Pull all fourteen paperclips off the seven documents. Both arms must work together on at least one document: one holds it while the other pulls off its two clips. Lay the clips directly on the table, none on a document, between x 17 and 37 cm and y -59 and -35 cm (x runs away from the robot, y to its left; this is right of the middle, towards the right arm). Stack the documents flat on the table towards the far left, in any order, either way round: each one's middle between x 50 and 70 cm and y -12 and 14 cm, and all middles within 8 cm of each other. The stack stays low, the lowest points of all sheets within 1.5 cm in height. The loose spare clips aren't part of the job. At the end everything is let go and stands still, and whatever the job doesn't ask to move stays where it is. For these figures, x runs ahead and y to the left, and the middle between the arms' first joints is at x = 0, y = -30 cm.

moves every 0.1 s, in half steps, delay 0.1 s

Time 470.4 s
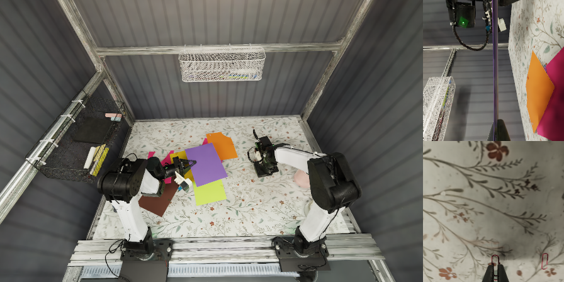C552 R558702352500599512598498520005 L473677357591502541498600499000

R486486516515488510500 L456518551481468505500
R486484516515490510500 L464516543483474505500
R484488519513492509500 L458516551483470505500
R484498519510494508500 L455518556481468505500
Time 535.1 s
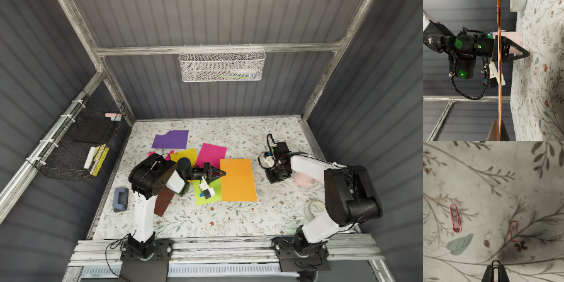C552 R568702346493599515596503528006 L510680342600499501501600497000

R511516489497504497500
R511516489495504497500
R511516487495504497500
R509514487495504497500
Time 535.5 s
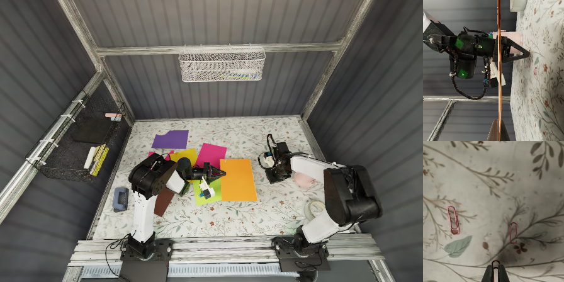C552 R568703346493599515596502527006 L510680342600499501501600497000

R506508492
R503504497
hold
hold
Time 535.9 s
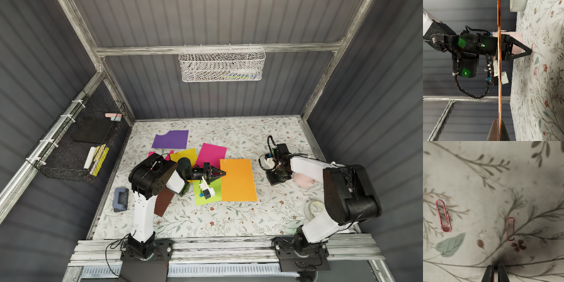C552 R569704345495599514597502526006 L510680342600499501501600497000

hold
R500500500500500500514
R499500498500500500511
R500500500500500500506
hold
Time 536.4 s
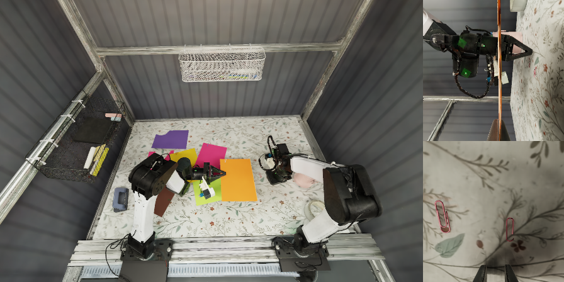C552 R569704345495599514597502526018 L510680342600499501501600497000

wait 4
R497466503500502500500
R494432508502506499500
R485390523504518499500
R477358535508530500500
R464350535506536500500
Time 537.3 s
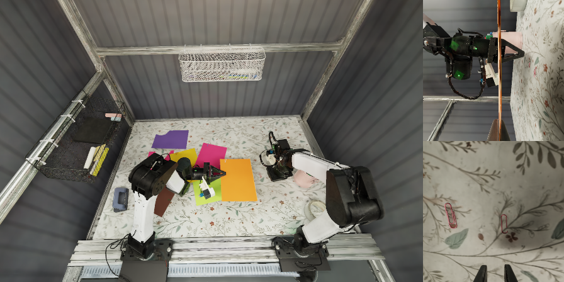C552 R569696348496599515598501520018 L510680342600499501501600497000

R460360521500542500500
R450394506496538499500
R441428496493534498500
R447464490489526497500
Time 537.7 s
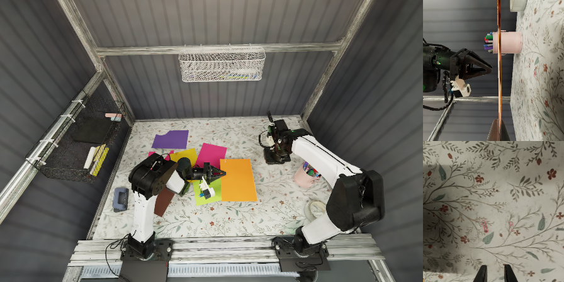C552 R561674356497597522600502504018 L510680342600499501501600497000

R440486492489522497500
R434490500495520497500
R418490504499518498500
R439488504502514499500
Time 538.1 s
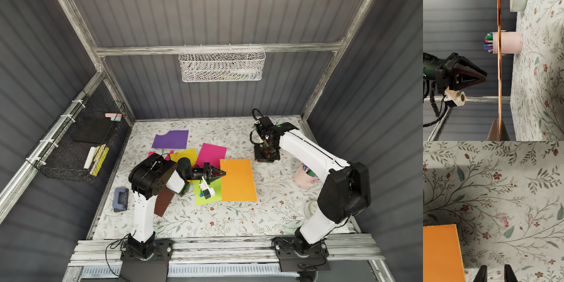C552 R550672356499598518600501495018 L510680342600499501501600497000

R442488508502514499500
R439488511501514498500
R421490513503514497500
R433492506501510498500
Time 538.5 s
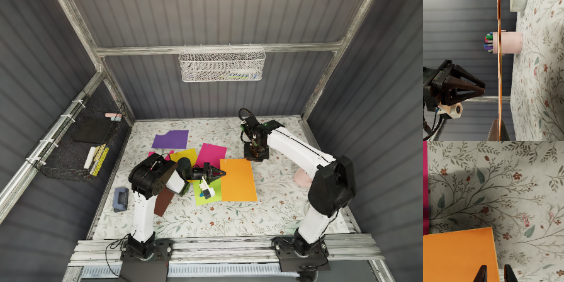C552 R539672358500598518599502489018 L510680342600499501501600497000

R437492505501512498500
R438490507501514498500
R423490513503514497500
R437492503501510498500
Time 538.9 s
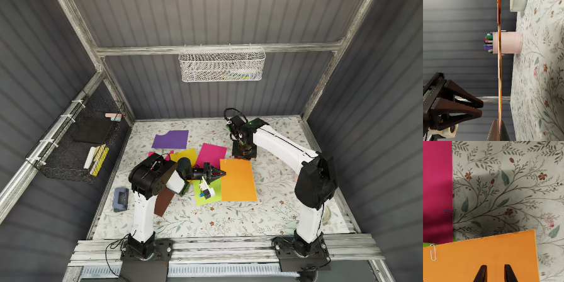C552 R527672360501598518599502485018 L510680342600499501501600497000

R446496498501510496500
R456498500501510496500
R454498504501510496500
R454500500501506496500
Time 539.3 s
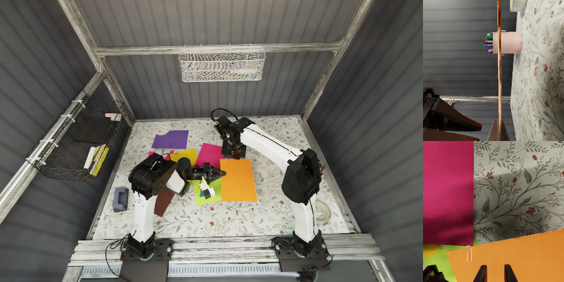C552 R517672361501598519598503481018 L510680342600499501501600497000

R472498495501504496500
R481500493501504496500
R484500494
R481502497
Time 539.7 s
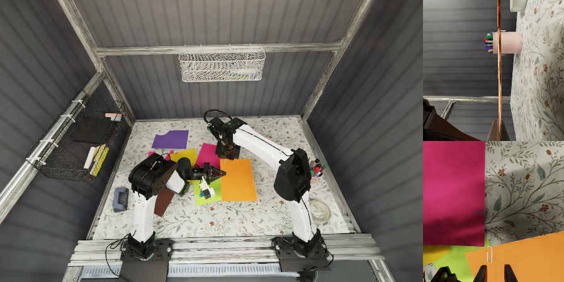C552 R512674361502598518598502478018 L510680342600499501501600497000

R479504498
R481504497
R482504497
R482502497
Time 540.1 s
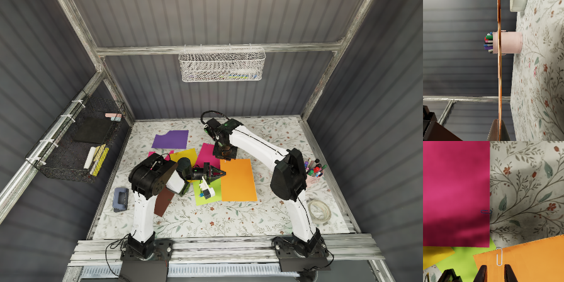C552 R509675361502598518597502477018 L510680342600499501501600497000

R487500497
R489496499
R494494500
R496492499
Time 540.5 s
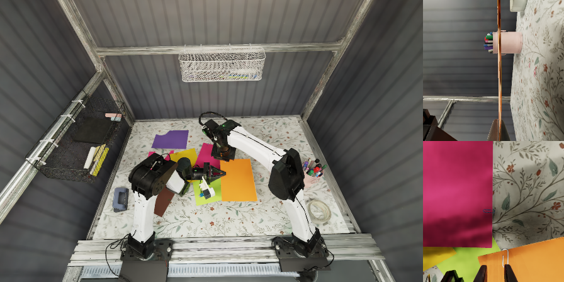C552 R508676361502598518597502477018 L510680342600499501501600497000

R495494497
R497496497
R497496497
hold
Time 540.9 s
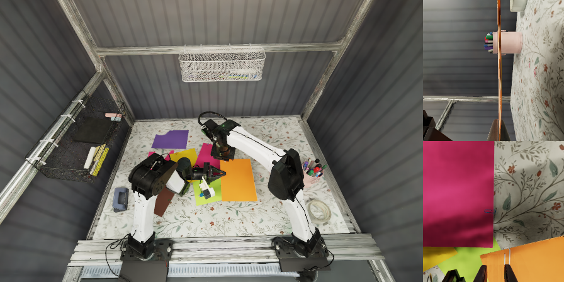C552 R507676361503598519597502478018 L510680342600499501501600497000

hold
hold
hold
hold
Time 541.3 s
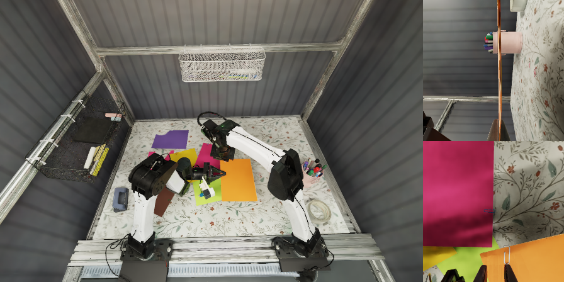C552 R507675361504598519598501478018 L510680342600499501501600497000

R504500499
R510500497
R515500496500502500500
R521502494
R518494497
R513484503505504505500
R509476504505504505500
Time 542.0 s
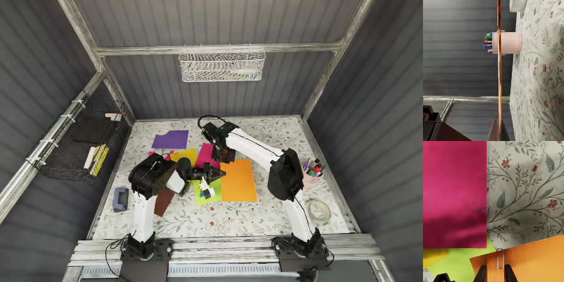C552 R509679360506598516597498478018 L510680342600499501501600496000

R509476502505502505500
R507476502505502505500
R509476502505502505500
R507478502505502505500
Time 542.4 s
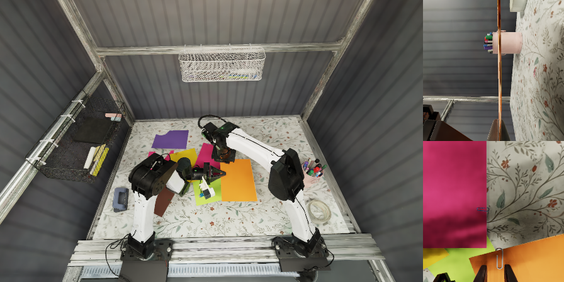C552 R509678359506598517597498477018 L510680342600499501501600497000

R505484503
R502494506
R501502504
R500506500
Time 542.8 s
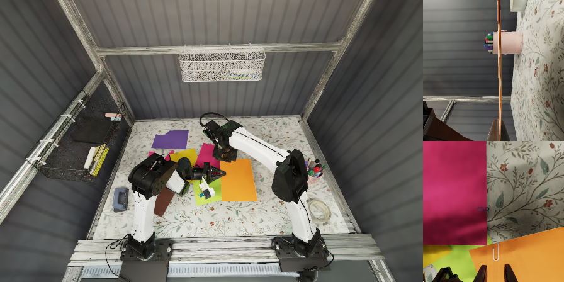C552 R510675359504598519597501477018 L510680342600499501501600497000

R500506500
R500506500
hold
hold
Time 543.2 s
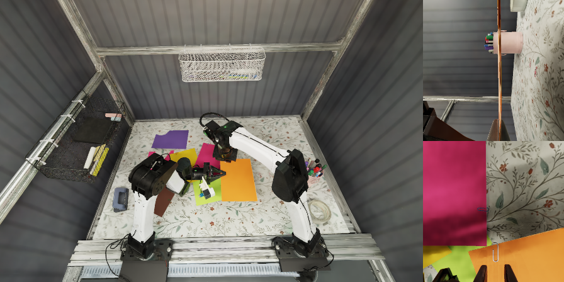C552 R510675360504598519597501477018 L510680342600499501501600497000

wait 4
R502506501
R507510504498504499500
R507510504
R505508503
R500514500
R498518499
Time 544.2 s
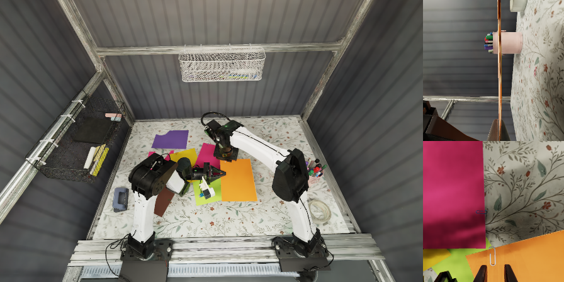C552 R511675361504598519597501475018 L510680342600499501501600497000

R498524499
R498526499
R498526499
R496526501
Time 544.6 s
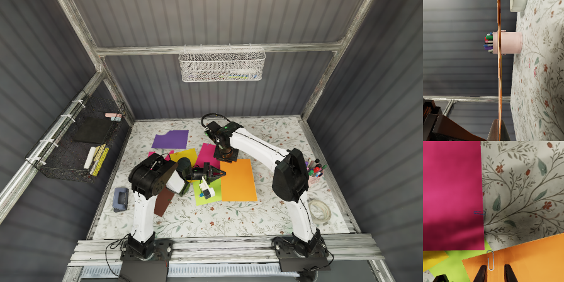C552 R511678360505598519597500475018 L510680342600499501501600497000

R496520501
R496520501
R498524499
R498526499 L500496500
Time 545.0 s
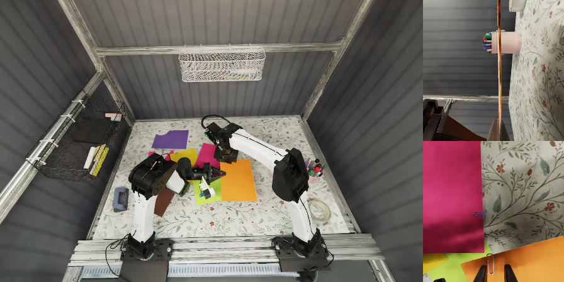C552 R511680360505598519597500475018 L510681342600500501500600495000

R498524499 L500492500505500496500
R499518498 L500488500509500495500
R499516496 L499488498509500495500
R499516496 L501488498511502495500
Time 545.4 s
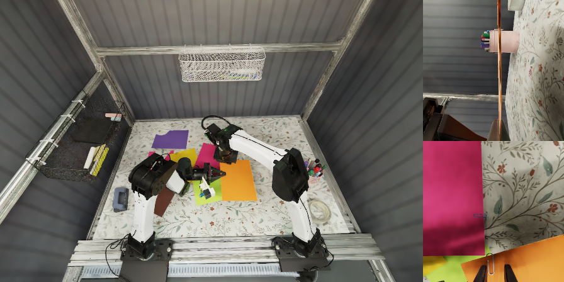C552 R511681361504598519597501475017 L509681342600501502499600492000

R501514496 L501488498511502495500
R501516496 L501488498511502495500
R501514496 L501488498509502495500
R501512496 L499486498510502497500
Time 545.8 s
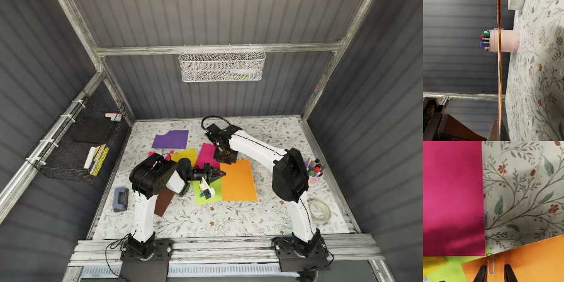C552 R511681361504598519597501475017 L509682342600500503500600492000

R501510496 L499484498510502497500
R501510496 L499484498510502497500
R501510496 L501484498510502497500
R501510498 L501484498510502497500
R501510498 L501486498510502497500
R501510498 L500486500510502497500
R501510496 L500486500507502496500
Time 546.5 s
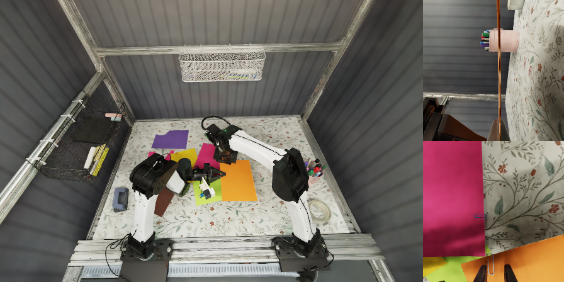C552 R511681361504598519597501475017 L509682342600500503500600493000

R501510496 L500486500507502496500
R501510496 L501486498507502496500
R501500498 L501486498507502496500
R499488498 L502486499507502496500
R498488499 L500486500507500496500
R494490500 L501488502
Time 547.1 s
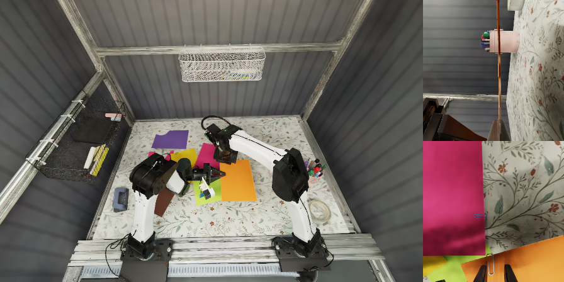C552 R511680360504598519597501475017 L509681342600500502500600495000

R494504500 L501492502
R496514501 L501496502
R497522503
R497528503
R498528501
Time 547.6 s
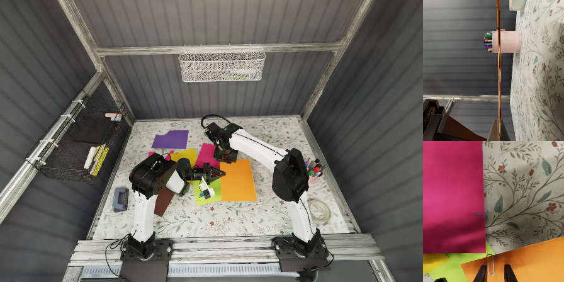C552 R511679361504598519597501475017 L509680342600499502501600496000

R498528501 L501496502
R498528501 L501494502
R496526501 L501494502
R498522501 L501492502506498498500
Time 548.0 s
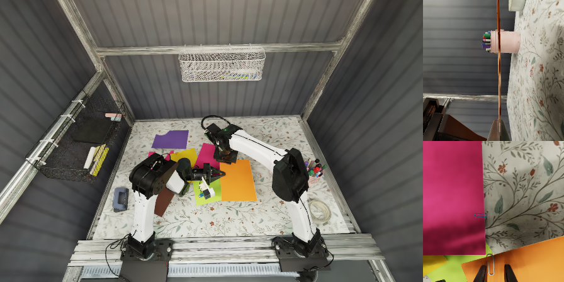C552 R511681361504598519597501475017 L509681342600500502500600493000

R498522501 L501490502506500498500
R498522501 L501490502506500498500
R498522501 L501492502506500498500
R498522501 L501490502506500498500
R498520501 L501490502506500498500
R498520499 L501490502506500498500
R498520501 L501492502506500498500
R498522501 L501492502506500498500
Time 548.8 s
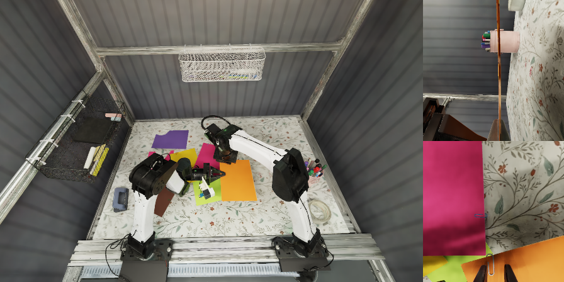C552 R511681361504598520597501475017 L509681342600500502500600493000

R498520501 L501492502505500496500
R498520499 L501492502505500496500
R498522499 L501492502505500496500
R496522501 L501492502505500496500
R494520502496500495500 L501490502505500496500
R494520502496500495495 L501492502505500496500
R494520502496500495495 L501492502505500496500
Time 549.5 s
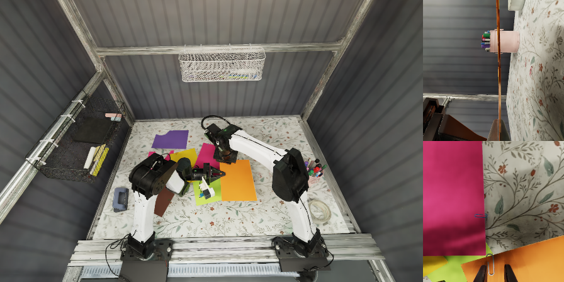C552 R511681361504598520597501474017 L509681342600500502500600494000

R496524499496500495494 L500492500
R496524499496500495495 L499494498
R496524499495500495495 L499494498
R498526499495500495500 L499494498
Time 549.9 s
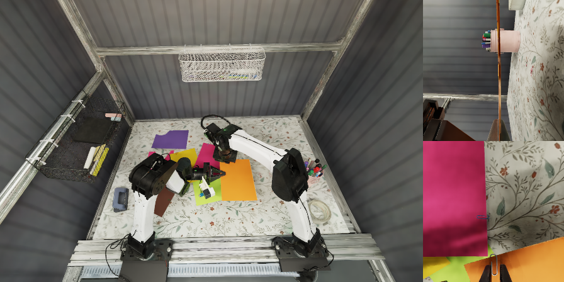C552 R510680361504598521597502474008 L509681342600500502500600494000

R499526498494500493500 L499494498
R501524498494500493500 L499494498
R501524498495500495500 L499494498506500498500
R499522498497500497495 L499494498508500498500
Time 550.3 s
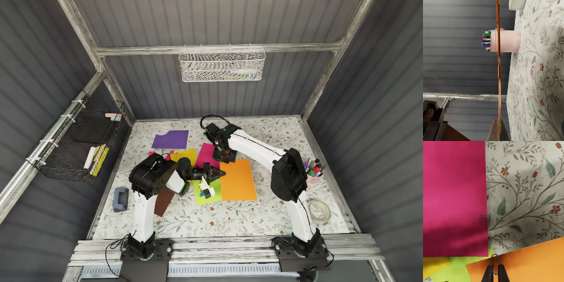C552 R510680361504598520597501474006 L509681342600500502500600493000

R499522498498500499495 L499494498508500498500
R501522496496500499495 L499494498508500498500
R501522496496498499506 L499492498508500498500
R501520496 L499492498508500498500
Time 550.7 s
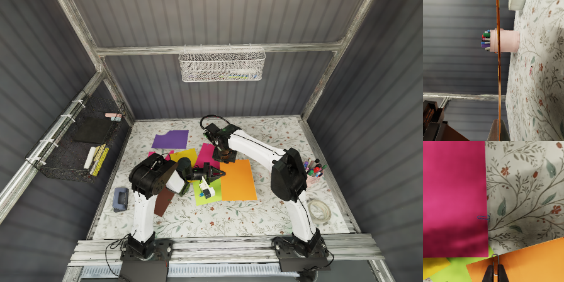C552 R510681362504598520597501474006 L509681342600500502500600492000

R501518496 L499490498508500498500
R501516496 L499490498509500495500
R500516494 L499488498507500496500
R500516494 L499488498507500496500
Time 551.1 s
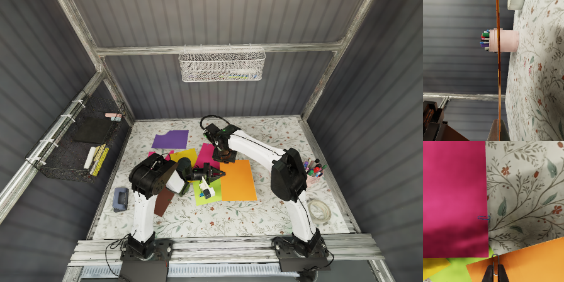C552 R510681361504598520597501474006 L509682342600501502499600492000

R500516494 L499488498507500496500
R501516496 L500488500507500496500
R501514496 L500486500509500495500
R501514496 L500488500507500496500
R500514494 L500486500509500495500
R500514494 L500486500509500495500
R501514496 L500486500509500495500
R501514496 L500486500509500495500
R504514507 L500486500509500495500
R507514519 L500486500509500495500
R508514531 L500486500509500495500
R512516542 L500488500507500496500
R518516557 L501488498507502496500
R525516570 L502488493507506496500
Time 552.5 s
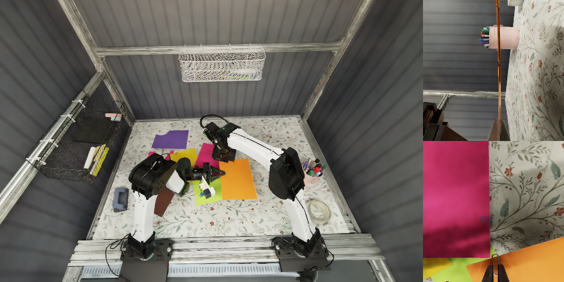C552 R509681363503598518597501476006 L509682343600501505500600493000

R557516573503496497500 L503488489507508496500
R587518576507490496500 L504488484507510496500
R584516564509492493500 L504488484509510495500
R587510547509486493500 L503484489511506495500
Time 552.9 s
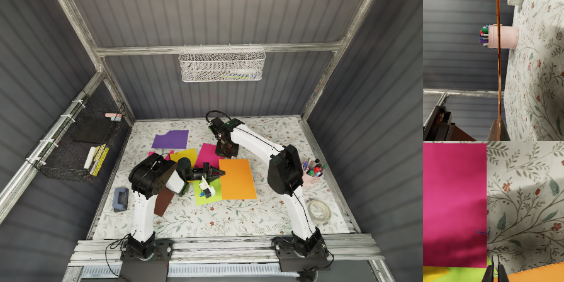C552 R515684370502599515597502477006 L509681343600500503500600495000

R575492533510478497500 L499506502
R570478522509470502500 L495538514477492508500
R573454524512466507500 L472546518470486512500
R578446528515466510500 L450546520470482512500
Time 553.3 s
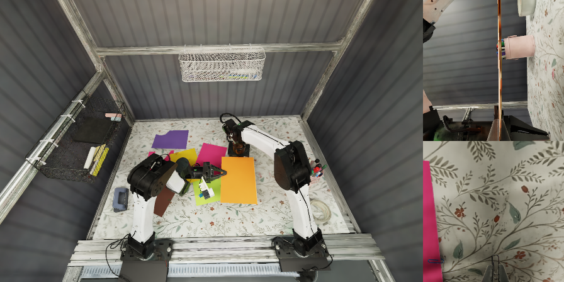C552 R530692373507599512598495483006 L510673340600493496507599511000

R569448525516468512500 L436548517467482515500
R549456503516470512500 L425536514470482512500
R535466482513472511500 L420524512474484511500
R525470470513474511500 L416526511474484511500
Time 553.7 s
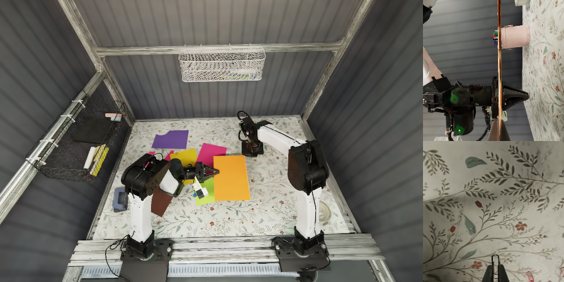C552 R545691373505599514600496492006 L500675342600495504505600508000

R519474457513476511500 L415530521472480512500
R514478455516480512500 L421538522468480511500
R510476462516484512500 L434546518461482511500
R506480461516484512500 L438556530455474510500
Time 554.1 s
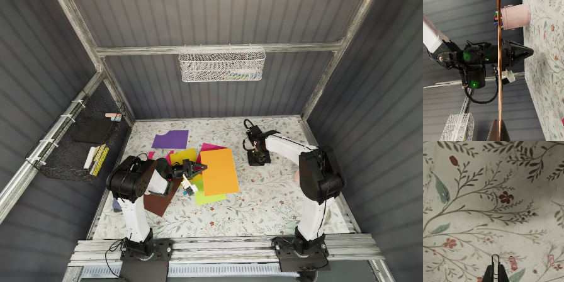C552 R551695361504599512600496502006 L487671347599495516503599516000

R506484461518484512500 L436562540449466510500
R503482472516488512500 L451564534448470508500
R501482481515484510500 L449568547446464507500
R497484490516480512500 L447572556445458505500
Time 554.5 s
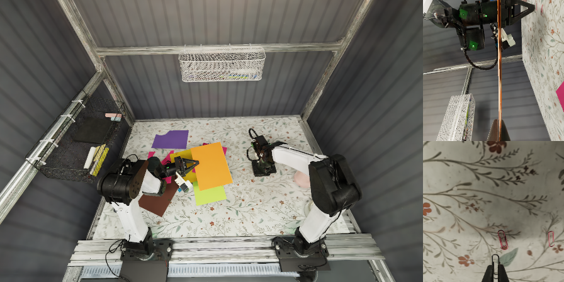C552 R554698351502599512600497507006 L478670352596496528499599516000

R496484493515482510500 L453572548445464505500
R496484493513480511500 L447570556447460502500
R491482498515480510500 L443570563449456502500
R490480503513484511500 L451568555451462501500
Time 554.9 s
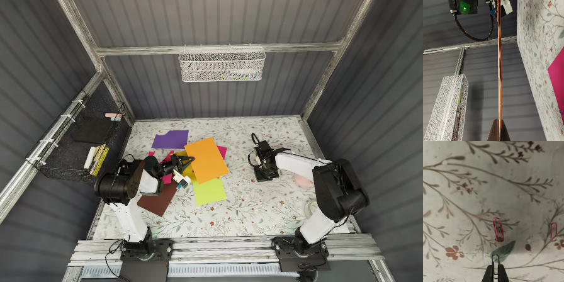C552 R557701346501599513599497514006 L472671359590498543497599512000

R492480500513484511500 L444570561449458502500
R490482503513484511500 L441576564446454500500
R490480503513486511500 L446574554448460500500
R489482505511486511500 L441576558450456499500
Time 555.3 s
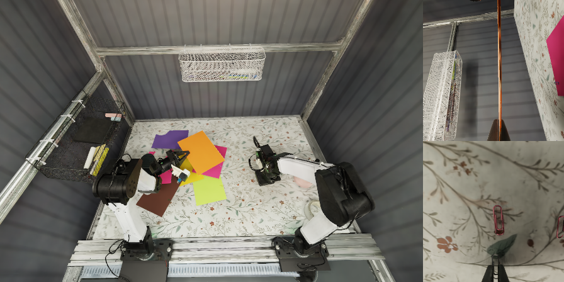C552 R558703342500599513598497519006 L465671368581499559495599509000

R488486509513486511500 L436578561448454500500
R489484511511488511500 L445578550449460497500
R489490511511492509500 L438582554449456497500
R489498511508494508500 L433588558447454496500
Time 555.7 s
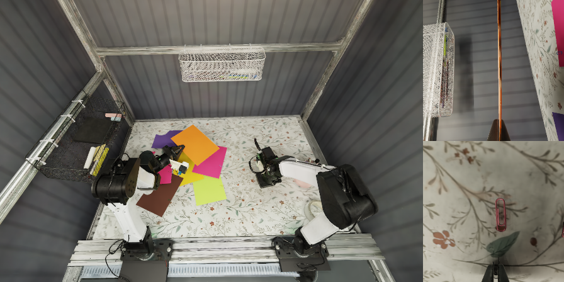C552 R558704342498599515597498523006 L458671377569500572493600506000

R488500509507494509500 L442588547449460495500
R489498507506494507500 L434594553447456496500
R490498503504494507500 L430606554445452494500
R490496503502496506500 L440608546445460494500
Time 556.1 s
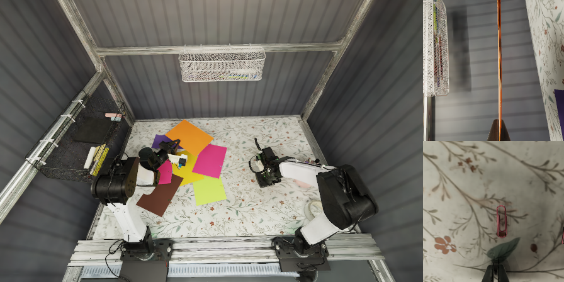C552 R558704343497598518597498524006 L452669385556500583493600505000

R492496500502496506500 L435614549445456494500
R492496500502496506500 L429620553443452495500
R492496500502496506500 L437620542445458494500
R492496500502496506500 L434620545446456494500
